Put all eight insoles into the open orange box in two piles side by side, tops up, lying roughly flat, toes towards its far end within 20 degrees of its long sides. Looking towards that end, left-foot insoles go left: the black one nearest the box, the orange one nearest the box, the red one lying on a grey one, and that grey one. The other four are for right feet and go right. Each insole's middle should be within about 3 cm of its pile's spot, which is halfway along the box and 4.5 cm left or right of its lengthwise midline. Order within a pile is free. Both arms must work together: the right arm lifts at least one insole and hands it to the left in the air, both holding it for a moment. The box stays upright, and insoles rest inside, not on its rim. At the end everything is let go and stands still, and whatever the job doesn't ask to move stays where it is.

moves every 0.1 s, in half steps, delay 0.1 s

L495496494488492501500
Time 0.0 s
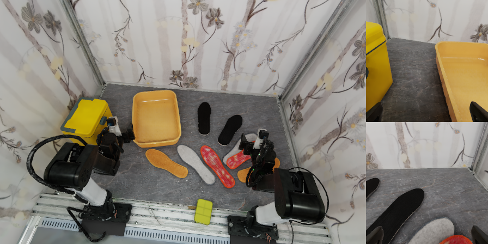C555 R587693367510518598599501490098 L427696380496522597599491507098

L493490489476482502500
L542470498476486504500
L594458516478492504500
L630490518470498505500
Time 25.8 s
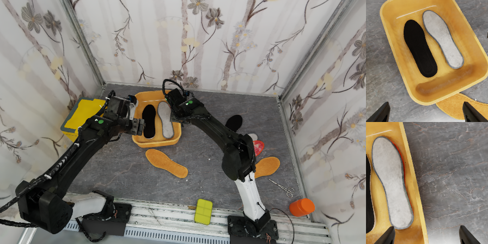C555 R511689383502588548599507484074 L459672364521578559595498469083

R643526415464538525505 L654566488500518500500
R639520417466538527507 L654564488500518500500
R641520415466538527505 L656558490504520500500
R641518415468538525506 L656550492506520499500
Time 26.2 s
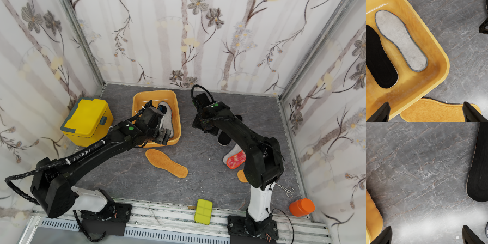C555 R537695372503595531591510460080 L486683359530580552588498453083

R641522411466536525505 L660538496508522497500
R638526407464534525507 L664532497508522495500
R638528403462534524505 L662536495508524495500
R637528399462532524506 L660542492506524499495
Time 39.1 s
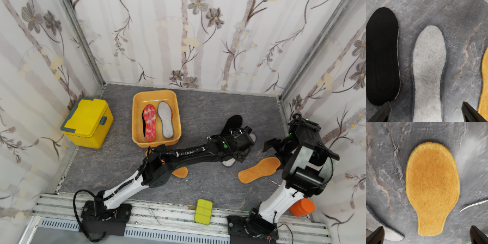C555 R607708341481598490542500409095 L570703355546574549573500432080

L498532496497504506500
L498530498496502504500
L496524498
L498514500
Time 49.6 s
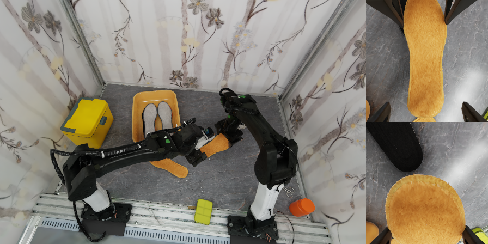C555 R551692357495600495555499416078 L522683340554578532550500414081

hold
L515514507502500496500
L531528513501504490500
L536548519501504492500
L534564517499504494500
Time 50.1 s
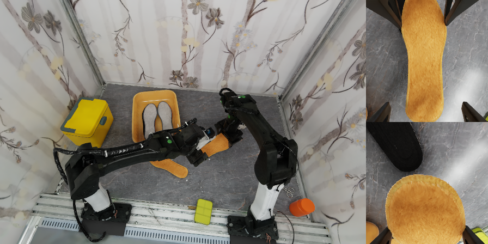C555 R551692357495600495555499416078 L526686341556577531549499413081

L526564516
L522556516500502498500
L517546514500500498500
L513542513
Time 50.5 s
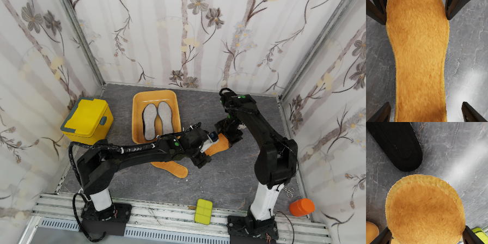C555 R551692357495600495555499416078 L530695343555578529548498412081

L507530509
L501518506
L496510504
L494510505
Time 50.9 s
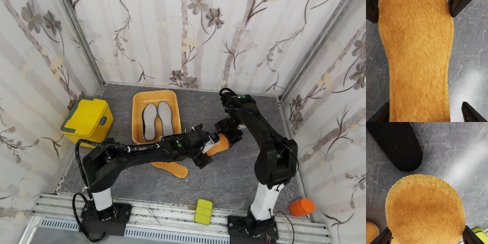C555 R551692357495600495555499416078 L531698343556578529548498412081

L494510503
L492512503498500500460
L492512503498500502460
L496506500498500500477
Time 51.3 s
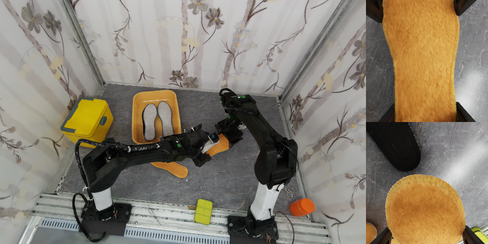C555 R552692357495600494555498417078 L530699344556578529548499412059

R498498504 L500504498498500500481
R498498504 L500504498498500500481
R498498504 L500506496498500500481
R498498504 L500506496
R498498504 L500504498
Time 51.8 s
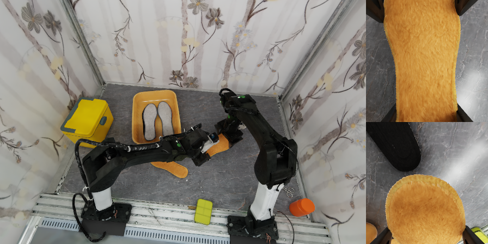C555 R552692357495600494555498417078 L530699344556577529548499412058

R500498504 L500504498
R500498504 L500504496
R500498502500500500520 L500504496
R500496502500500500520 L500504496
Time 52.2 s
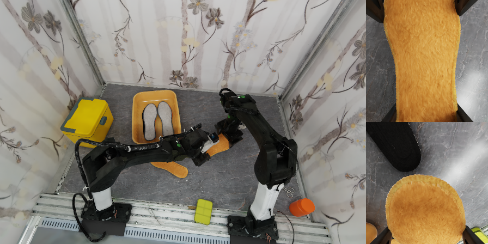C555 R552692357495600494555498417081 L530699344556577529548499412058

R500496502500500500516 L500504498
R503500494
R526486518505494490500 L500496502
R547468548516486482500 L500494502
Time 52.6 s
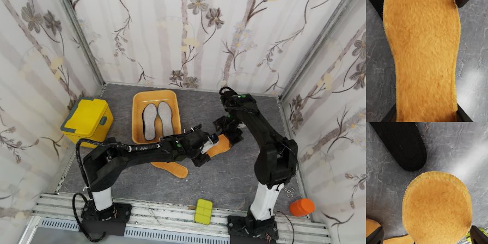C555 R551691359494600497555501417096 L530700343556578528547498412058

R556472581537476469500 L459484510496472504490
R559486597551470459500 L419470515491448509490
R548520590554464449500 L385450542491430507490
R538536585557460447500 L368426570496420502490
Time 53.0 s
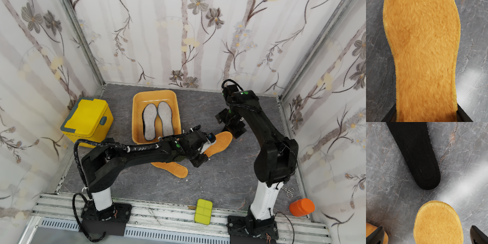C555 R557691371507599515565508424096 L523700344548582531560495420058

R525544572555458447496 L361432603500416500490
R520542564556458449495 L358454619498414502490
R520544542542466456494 L363468631500412502490
R521542528535474463500 L371474630498412502490
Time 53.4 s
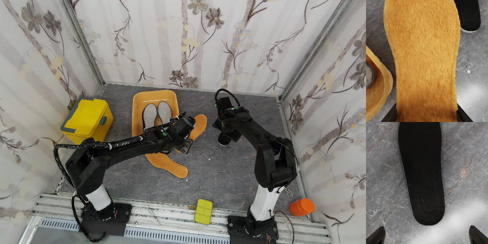C555 R560706374523592533580501441092 L502694361531584545588493452058

R516510527528484475500 L383488627498414504490
R510484527525490484500 L387508625497414506490
R507466530521494490500 L403522605497426506490
R508466519517498492500 L420522588497438506490
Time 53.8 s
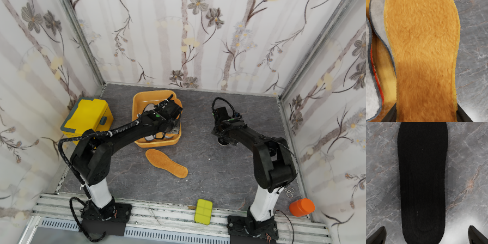C555 R561710376527587541584499446091 L486695381510586551600493493058

R507472511513498493500 L449506553501462506490
R509474507511500493500 L472492529505478506490
R506478503507500493500 L485484509505490506490
R506488499 L489480509507492505490
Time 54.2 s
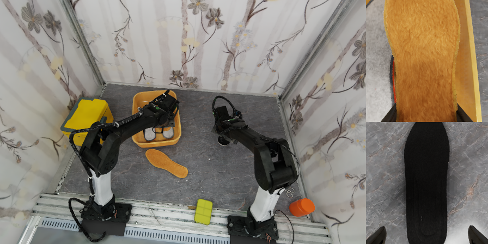C555 R561707378529584545585500447091 L480699387501587550599494508058

R504498498 L491480509507494505490
L493480509507496505490
L493484509504496504490
L494490505
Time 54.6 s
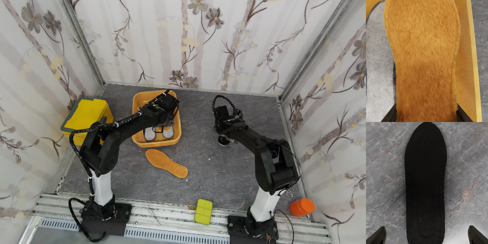C555 R562707378530583546584499446091 L479697388499586551599495510058

L496496500
hold
hold
hold
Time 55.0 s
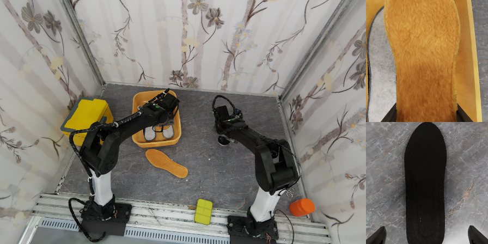C555 R562707378530583546584499446091 L479696388498586552599496511058

hold
R499526510504500502500 L510518517504500496490
R498550520508500503500 L519536536507496493490
R500572518504500504500 L522566542508496495490
R501584514500500502500 L520588538504496496490
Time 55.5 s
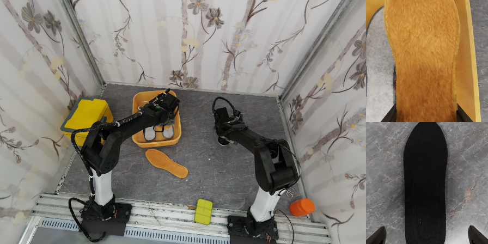C555 R562711378530583548584500446091 L481700391498585553599495512058

R501574510 L510586525
R501556508 L501582512502498498490
R497542508 L496570502500498500490
R495540507 L494560499
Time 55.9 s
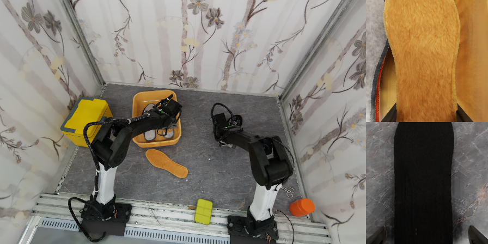C555 R562719378530583547585500447091 L482713392498585552599495512058

R494546497498502502494 L494544497500498502514
R495552490496502500494 L493534493498500502514
R493542493496500500460 L496524496498500502511
R495542490494500501460 L495520494
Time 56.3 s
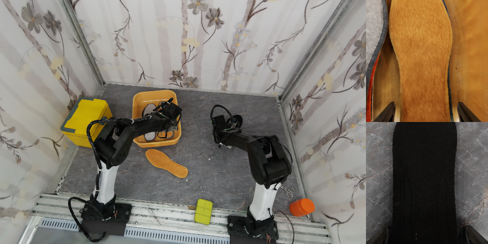C555 R562721378531581549584500446071 L481716392497585552599495513071

R497542488490500503473 L486498483492502505500
R495542488490500505482 L480474474489504509500
R495542488488500505482 L465430471491508507500
R497544486488500503482 L460380476500514502500
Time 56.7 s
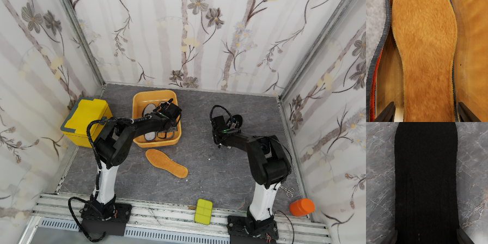C555 R562721378532581550584500446062 L479716390494588548599500513071

R508520479480500502490 L433356468506518497500
R520496472472500499490 L410364456506522497500
R500448476472494499490 L385404430500526502505
R480400480478488498490 L376446413491530507505
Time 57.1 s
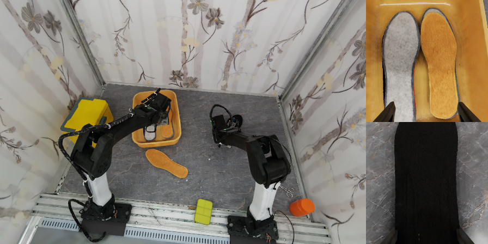C555 R562720378532583546584497446062 L466691386498583556600496508073

R455362492490482499490 L377464407489534507507
R436328506502478500490 L383464410490536505500
R404322523512470503490 L386458418496534502506
R384336529516464503490 L391456424500530502500
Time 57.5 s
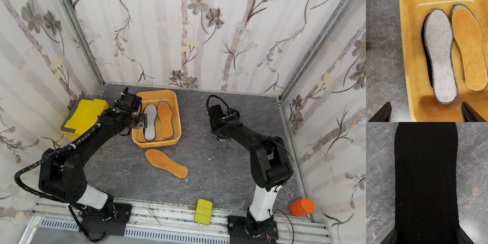C555 R552701380527584546589496455062 L442682374500584554600500501081

R365380522514458501490 L410464440502522500500
R353418519512454499490 L429474452502518500500
R347466518508452495490 L471494468498518498500
R345498518505450493490 L498508478496518498500
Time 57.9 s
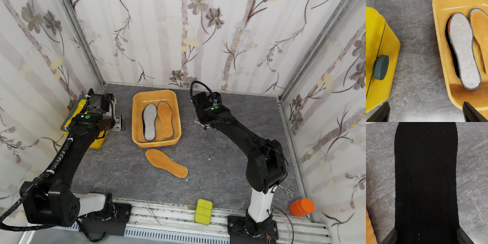C555 R527686384513580558597501476062 L425674368498582558600502501083

R347510518505450493490 L517514486496516496500
R344502524510450497490 L517512488498514496500
R344490530514454501490 L515510491498512496500
R346482532514456505490 L515510491498512496500
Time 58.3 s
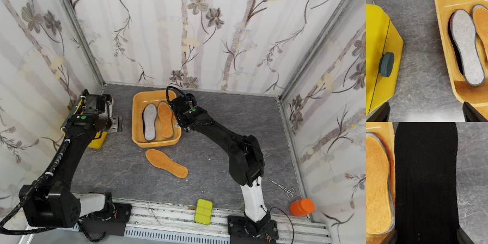C555 R503693385502581559600496502062 L425675367500583556600502498083

R372478530514466505490 L514506495500508496500
R396476527515474507490 L508502497502506496500
R442474519510484505490 L504498500
R471472515508490503490 L502496502
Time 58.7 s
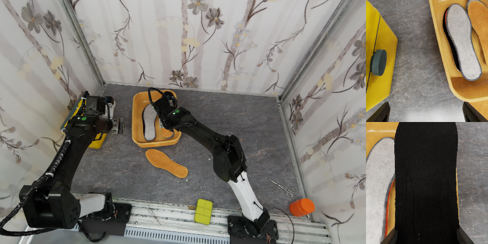C555 R485694388491578562599498517062 L427677366504583555600500494083

R489470513506496503490 L502496504
R493470513506496503490 L500498504
R493472513506498503490 L498498504
R495476510506498503490 L498498504
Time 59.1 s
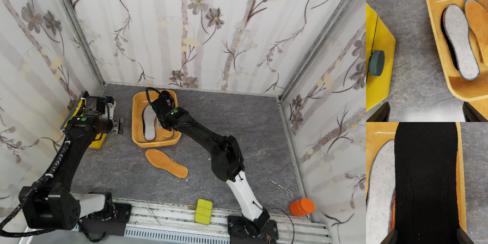C555 R484693389490578562598498518062 L427676366504583556600500493083

R497478510504498504490
R499486506
R499488506
R498492502
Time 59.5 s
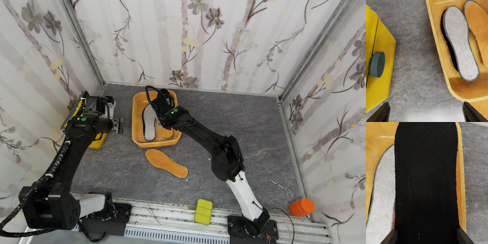C555 R483691389489577563598498520062 L427676366504583556600500493083

R500496502
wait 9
R497524506496500496490
R493552513489500493490
R486580525489500491490
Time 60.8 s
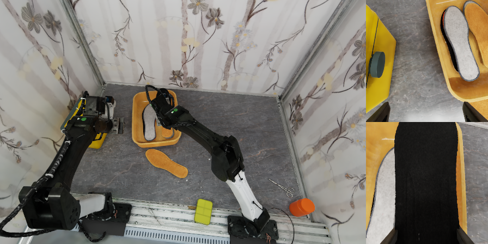C555 R481690391487576564598500520062 L427676366504583556600500493083

R488610527487500489490
R501620512485500487490
R508610499487500489490
R509582491491498493490
